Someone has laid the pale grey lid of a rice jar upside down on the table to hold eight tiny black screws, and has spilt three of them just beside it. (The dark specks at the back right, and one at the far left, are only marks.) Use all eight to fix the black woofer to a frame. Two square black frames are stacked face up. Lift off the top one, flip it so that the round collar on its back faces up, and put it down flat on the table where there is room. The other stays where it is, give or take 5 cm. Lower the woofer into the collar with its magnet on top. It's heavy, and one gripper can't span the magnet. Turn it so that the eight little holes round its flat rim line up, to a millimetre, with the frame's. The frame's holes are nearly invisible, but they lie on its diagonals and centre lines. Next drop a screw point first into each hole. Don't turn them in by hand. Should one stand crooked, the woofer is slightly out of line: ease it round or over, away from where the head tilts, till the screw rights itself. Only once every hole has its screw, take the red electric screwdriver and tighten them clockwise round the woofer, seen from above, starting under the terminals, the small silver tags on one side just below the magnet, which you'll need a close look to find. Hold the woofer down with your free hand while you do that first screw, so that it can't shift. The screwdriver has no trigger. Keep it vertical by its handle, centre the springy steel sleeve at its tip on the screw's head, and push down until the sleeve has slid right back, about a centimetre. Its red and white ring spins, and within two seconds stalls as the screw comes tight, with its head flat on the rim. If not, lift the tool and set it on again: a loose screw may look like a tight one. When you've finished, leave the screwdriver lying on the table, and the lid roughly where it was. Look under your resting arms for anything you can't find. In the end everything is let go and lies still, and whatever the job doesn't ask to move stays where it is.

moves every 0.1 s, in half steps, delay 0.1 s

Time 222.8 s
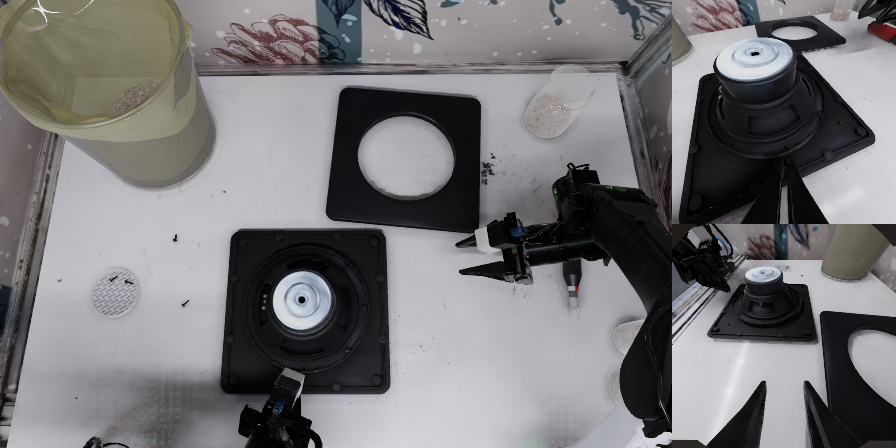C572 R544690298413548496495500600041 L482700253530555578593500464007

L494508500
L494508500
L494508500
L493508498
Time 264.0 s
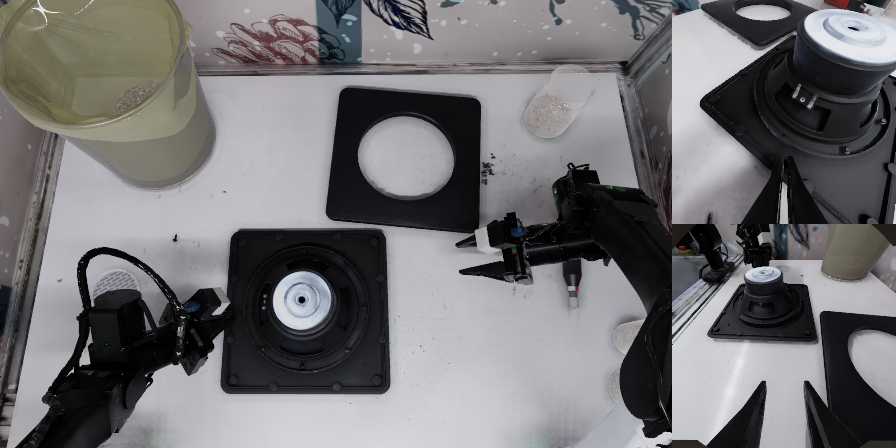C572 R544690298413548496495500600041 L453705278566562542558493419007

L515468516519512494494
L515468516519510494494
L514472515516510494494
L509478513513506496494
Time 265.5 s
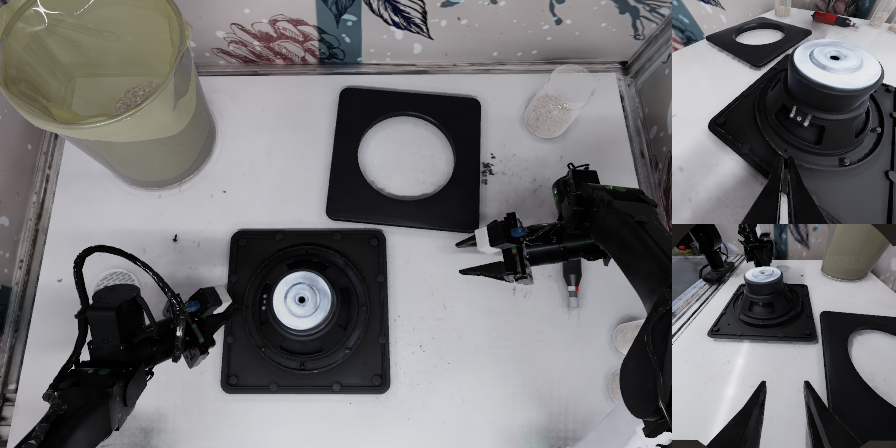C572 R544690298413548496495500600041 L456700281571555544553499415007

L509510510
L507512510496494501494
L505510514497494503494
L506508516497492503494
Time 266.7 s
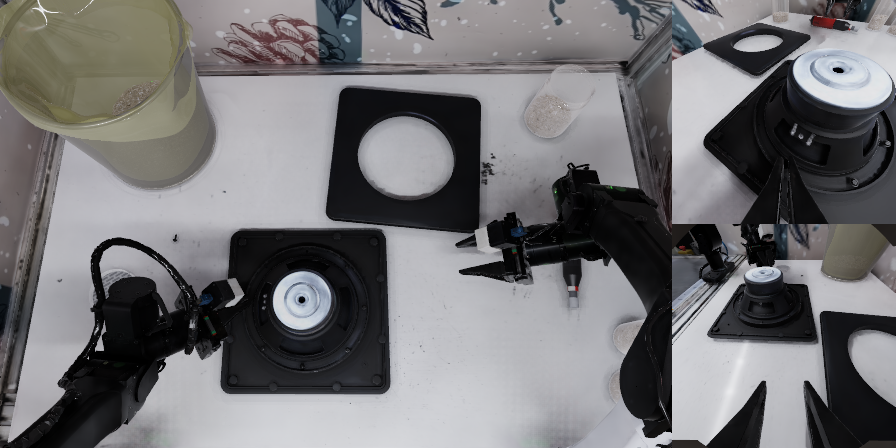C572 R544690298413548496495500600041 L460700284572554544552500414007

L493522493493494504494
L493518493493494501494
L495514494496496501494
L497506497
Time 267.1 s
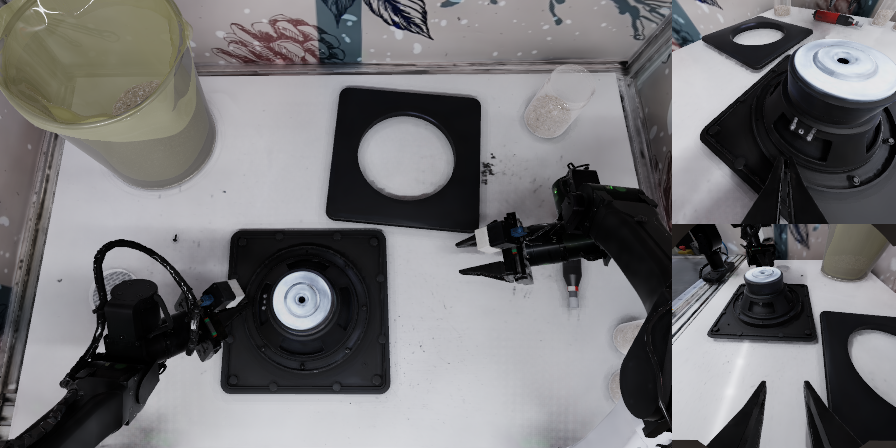C572 R544690298413548496495500600041 L460703282570556544554498416007

hold
hold
hold
hold
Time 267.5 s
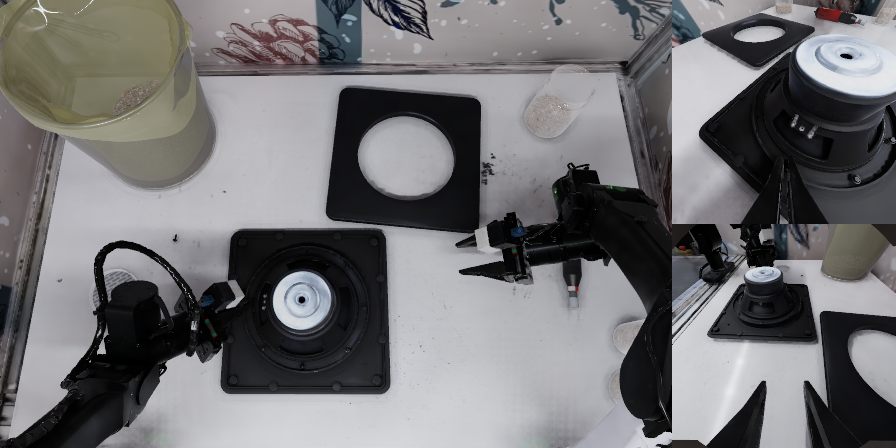C572 R544690298413548496495500600041 L459703283570556544554499416007

hold
L501502499497502500494
L503504500
L501506501
L501508501494502500494
L503506503
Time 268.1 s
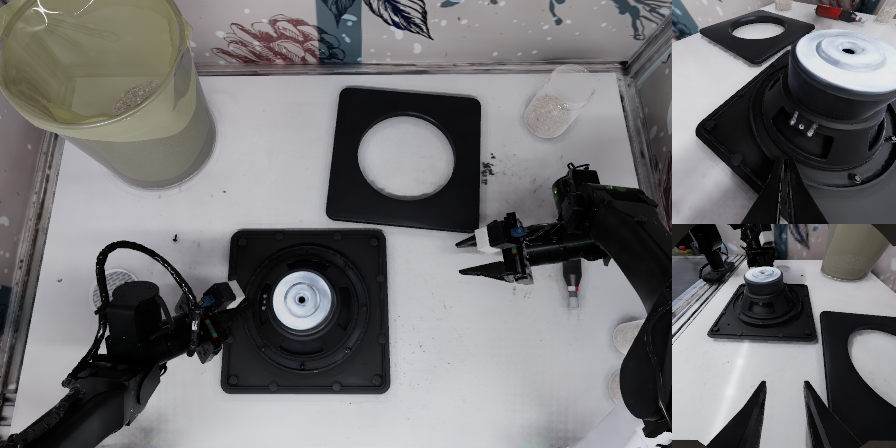C572 R544690298413548496495500600041 L459704282570557543554497416007

L503506506494502500494
L501506504
L501504501
hold
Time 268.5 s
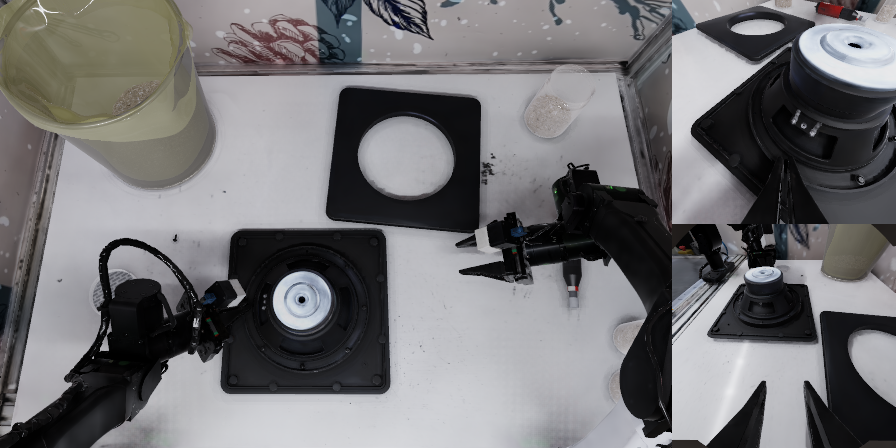C572 R544690298413548496495500600041 L460705283570558542554496416007

hold
hold
L501500501497500500514
L501500501500500500509
L501500501500500500506
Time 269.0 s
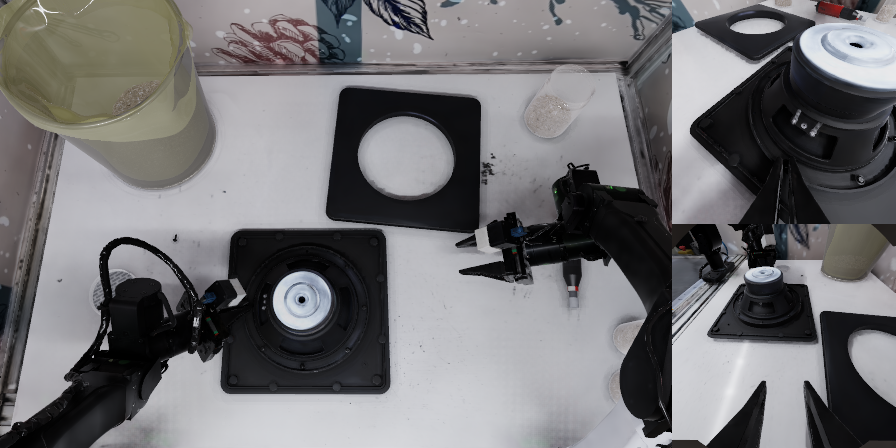C572 R544690298413548496495500600041 L460705282570558541554495416017

hold
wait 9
L496492493
L494488484
L477486484498494507500
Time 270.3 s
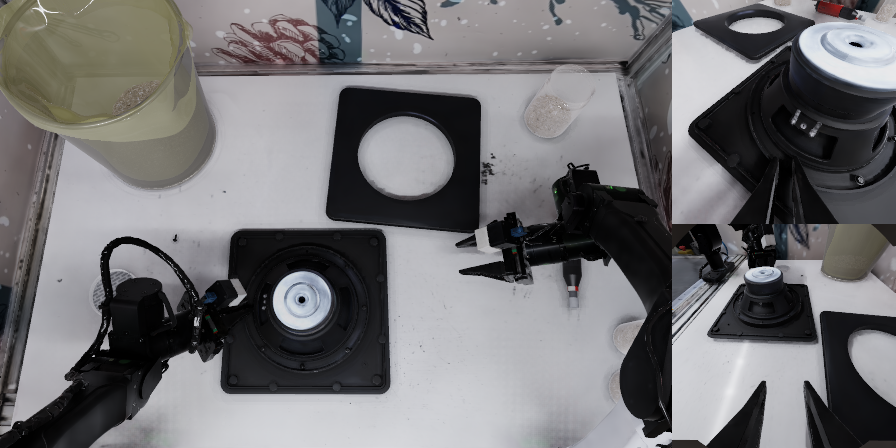C572 R544690298413548496495500600041 L460705282570558541554495416016

L460488483494488514500
L443498482486480526500
L434504485480476535500
L433506486473476539500
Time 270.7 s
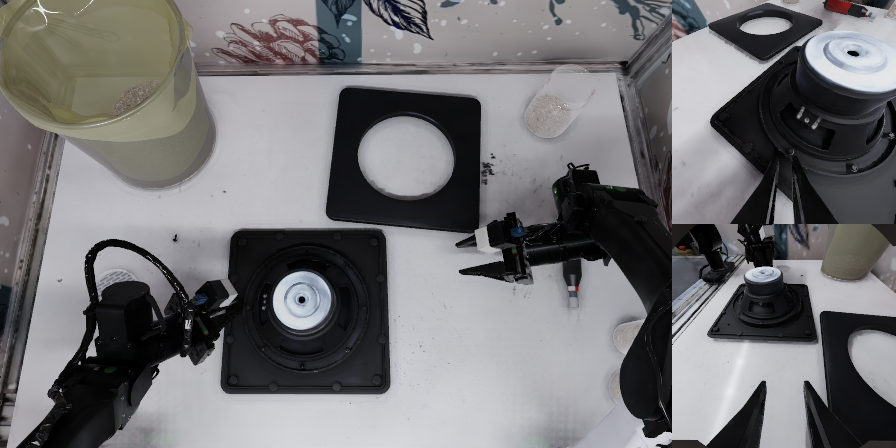C572 R544690298413548496495500600041 L454701282562564546560500420016

L431508485467476541500
L431514482461478544500
L434516476460480542500
L437518473457482542500
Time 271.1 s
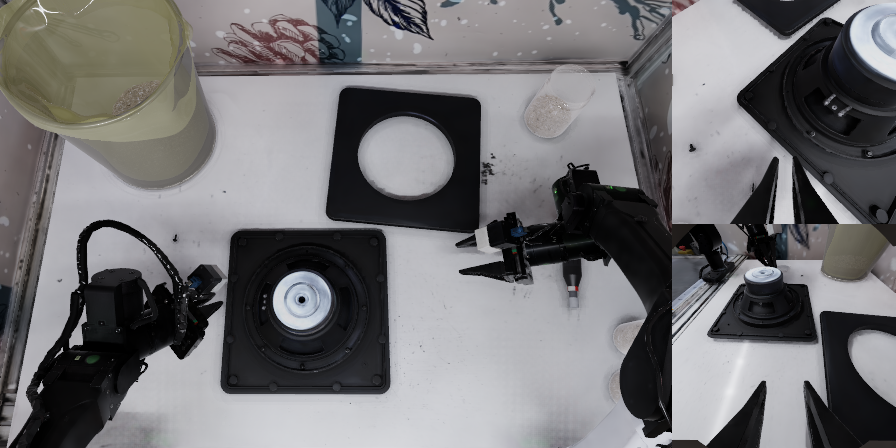C572 R544690298413548496495500600041 L446699285543579544569503427016

L439524469453486541500
L440526468452488542500
L445522467450492540500
L448520467450494540500
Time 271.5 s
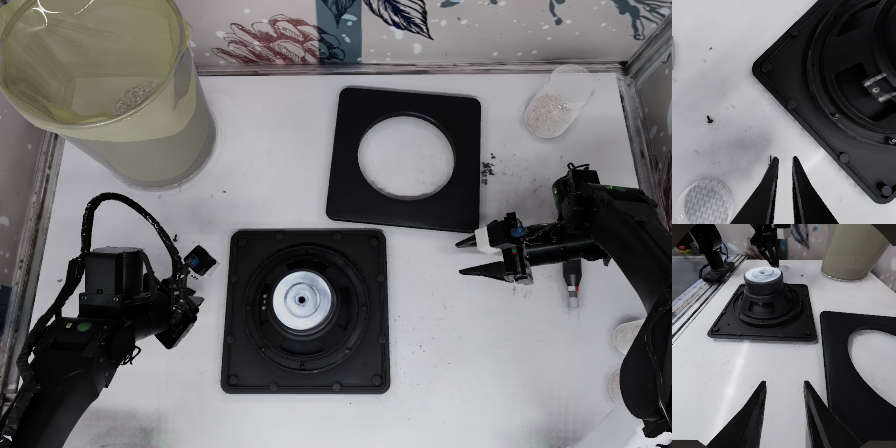C572 R544690298413548496495500600041 L438700285525592530573503432016

L450518467452496539500
L456518473453500538500
L461516476455500534500
L468514478462500527500
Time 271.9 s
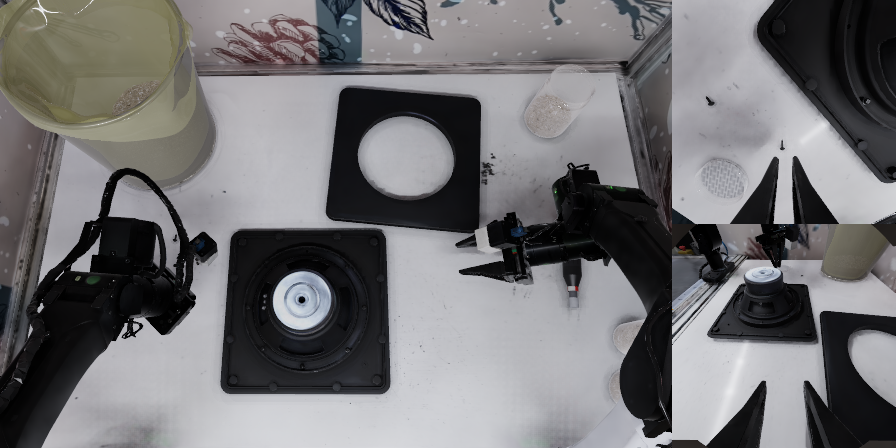C572 R544690298413548496495500600041 L433702286510598514574502433016

L477514472472500520500
L484516468478500515500
L490518471483500511500
L491520478484500509500
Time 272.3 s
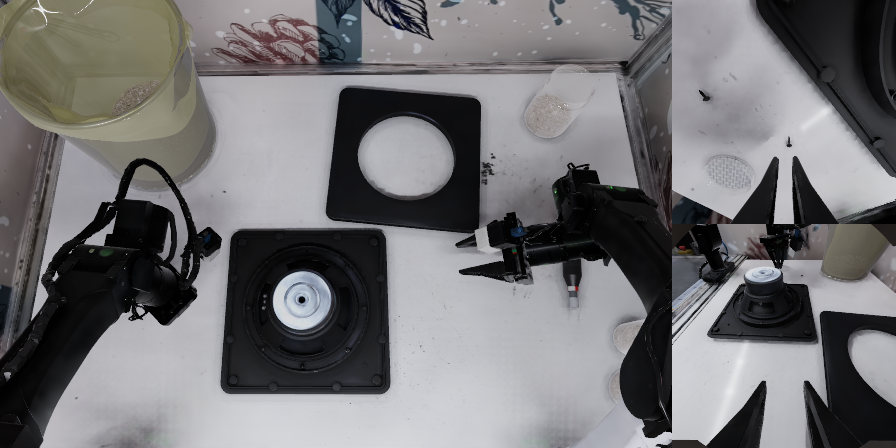C572 R544690298413548496495500600041 L431704286501600504573502432016

L492518483487500507500
L494510484488498505500
L495504483490498504500
L495500486493498504500
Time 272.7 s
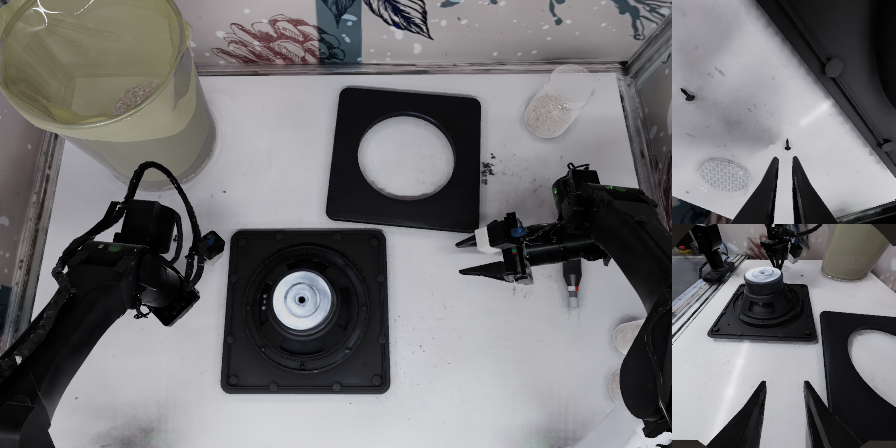C572 R544690298413548496495500600041 L431706286499600501573501431016

L495502483491498502500
L495502483491498502500
L494502481491498502500
L495502486494500503500
L496502487494500503500
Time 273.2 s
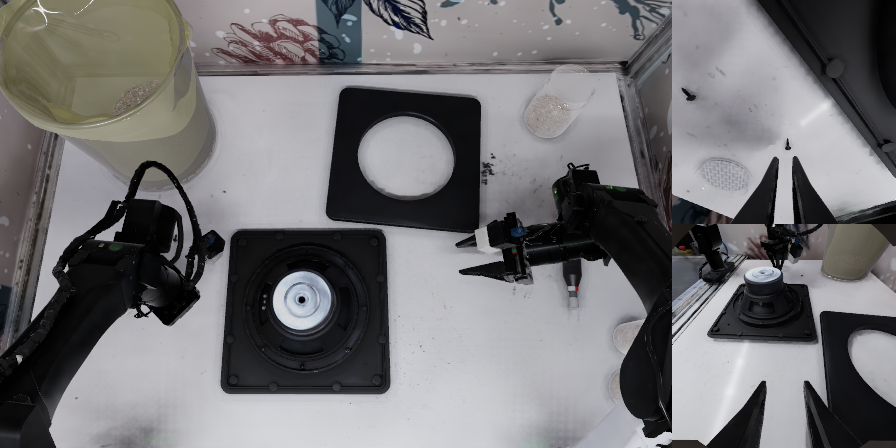C572 R544690298413548496495500600041 L430706285499600500573501432016

L496502490
L499502493
L499500496
hold
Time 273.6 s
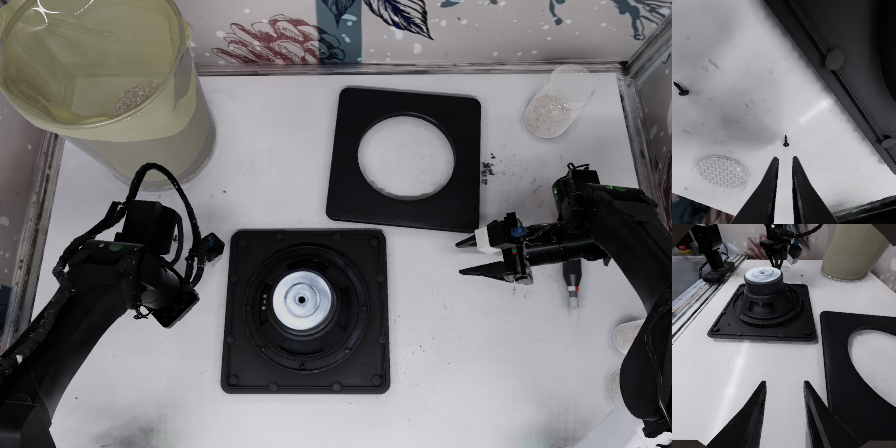C572 R544690298413548496495500600041 L430707284498600499573501432016

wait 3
L501510501500496500500
L501518501500494500500
L503524500500492500500
L503526500501492499500
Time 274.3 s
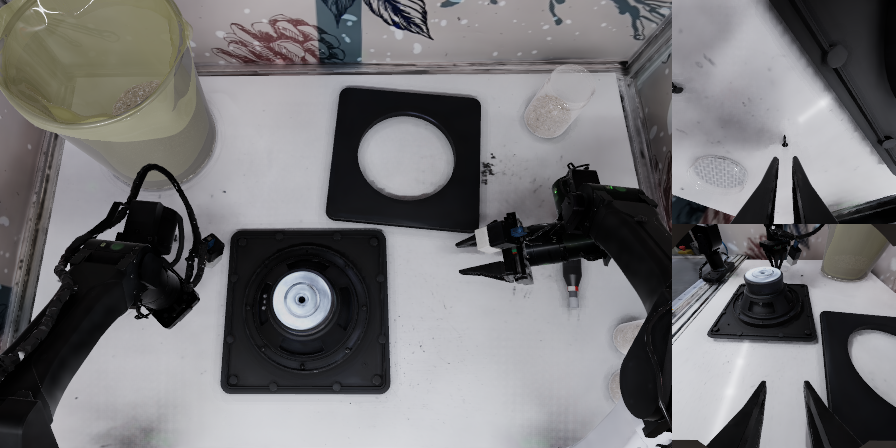C572 R544690298413548496495500600041 L430708284498600497574500433016

L501520499
L501518499
L503518500
L501522499
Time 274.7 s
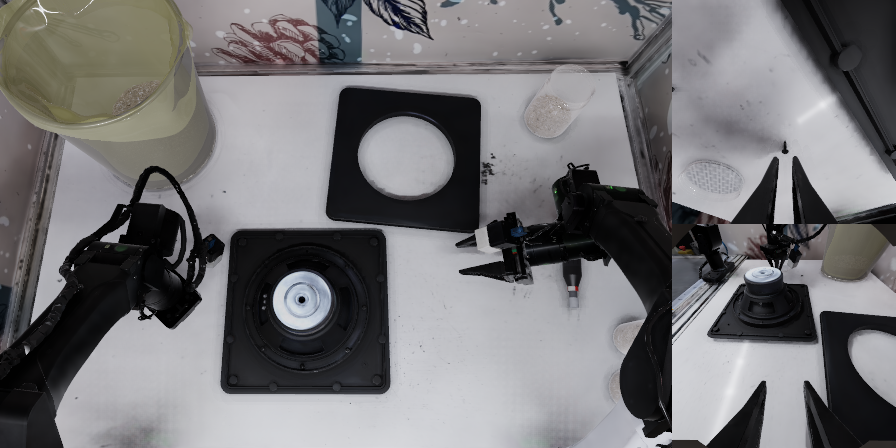C572 R544690298413548496495500600041 L430710284498600498576500435016

L501522499
L503522497
L501520499
L503516497
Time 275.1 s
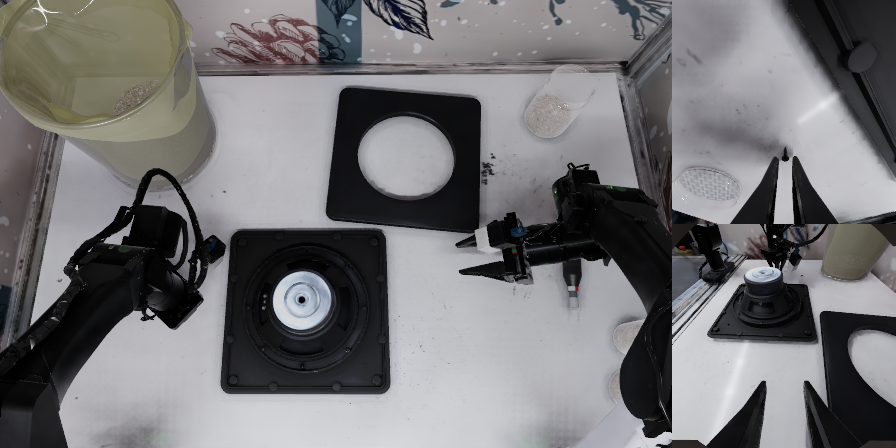C572 R544690298413548496495500600041 L430712284498600498576500435016

L503512497
L502510496
L502508496
L502508496
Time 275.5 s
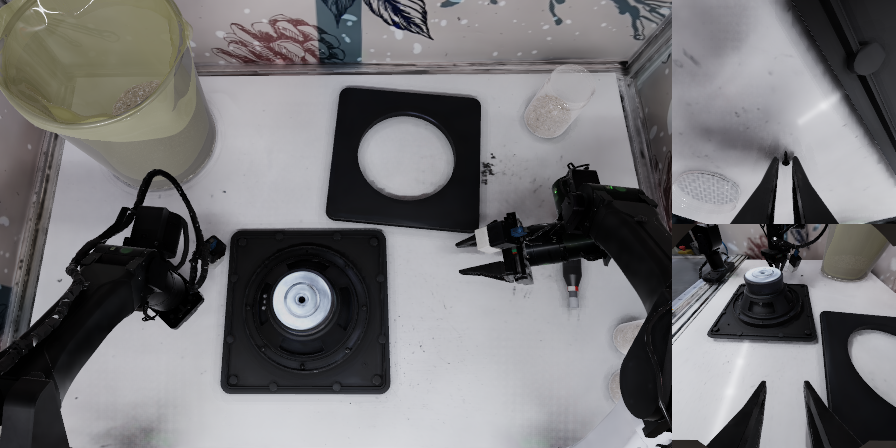C572 R544690298413548496495500600041 L430713284498600498576501435016

L502506496
L501504499
hold
hold
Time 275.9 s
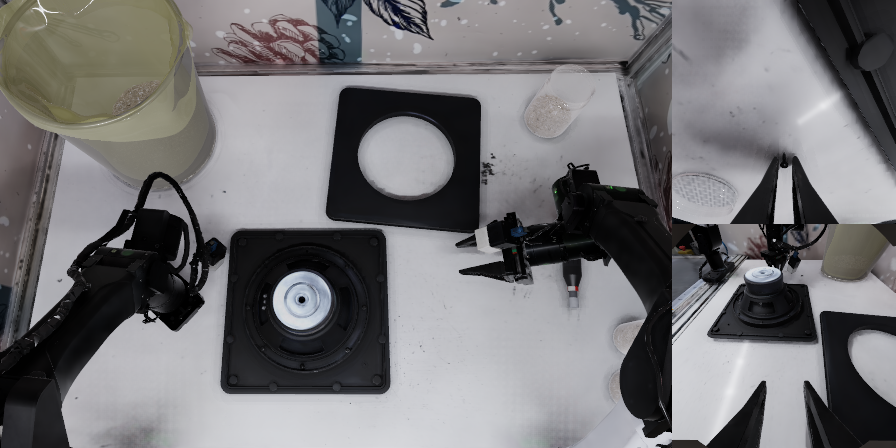C572 R544690298413548496495500600041 L430714284498600498576500435016

hold
L503500500500500500484
L503500500500500500485
L501500499500500500494
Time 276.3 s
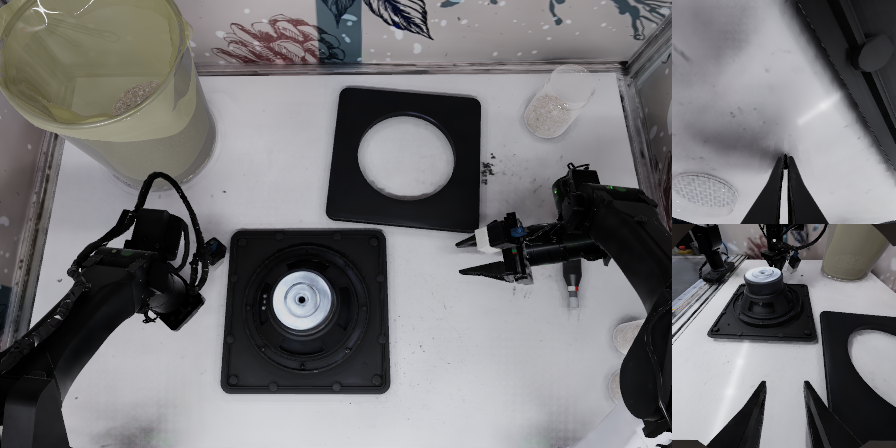C572 R544690298413548496495500600041 L430714284498600498576501435007

L501500499500500500494
L501500499500502500494
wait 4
L500488500
L500476500
L479474501
L462474503
L464474508
L459474511
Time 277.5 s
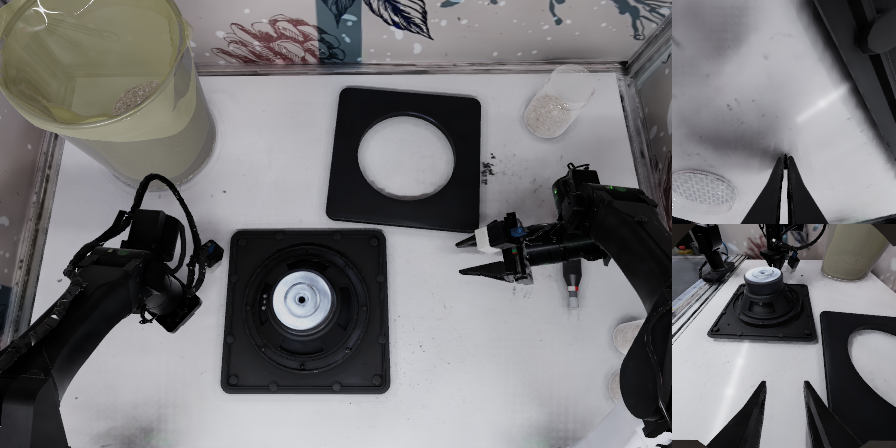C572 R544690298413548496495500600041 L427714282498600496577499436007

L463474510506504500494
L461474511506504500494
L464474511506504500494
L473476512507504499494
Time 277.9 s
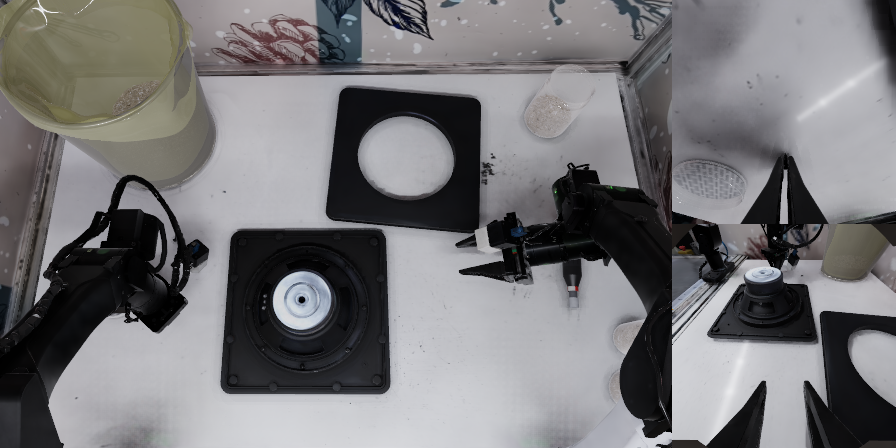C572 R544690298413548496495500600041 L422713282498600495577498436007

L481476512508462500494
L488476514507420502494
L492476512507386502494
L492476512508366503494
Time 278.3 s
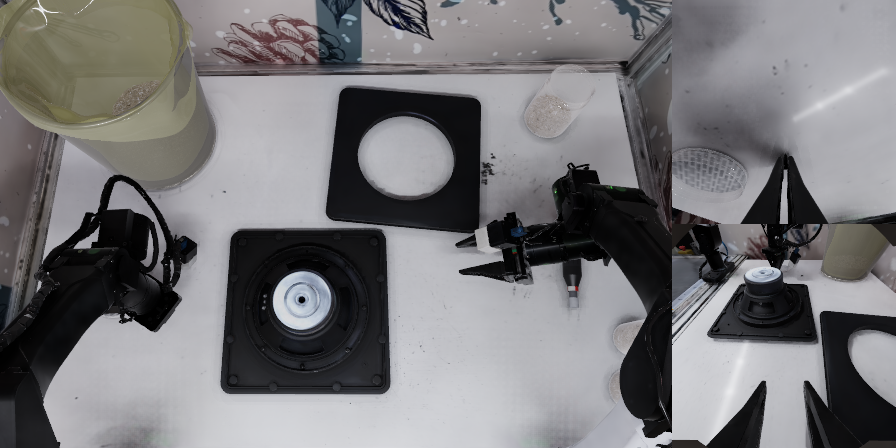C572 R544690298413548496495500600041 L421713282498600495588499452007

L492476512508356503494
L492476512508350503494
L491476514508348503494
L491476514508346503494
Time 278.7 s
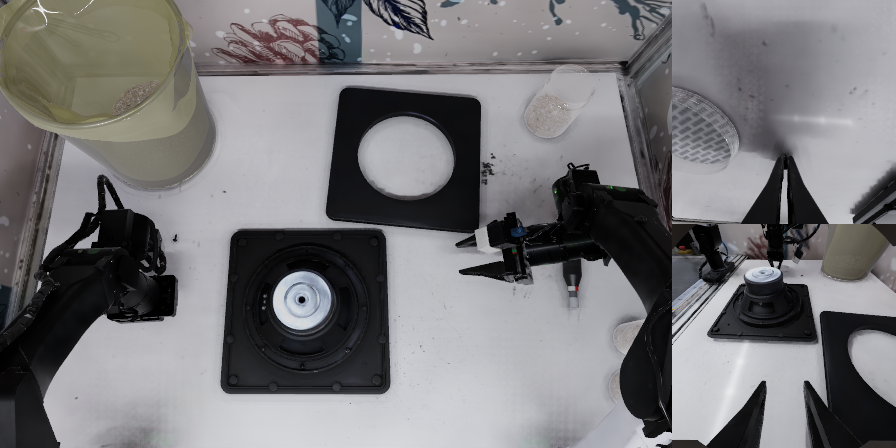C572 R544690298413548496495500600041 L421713282499600494597503524007

L491476514507346505494
L491476514507346505494
L490476512507344505494
L490476512507344505494
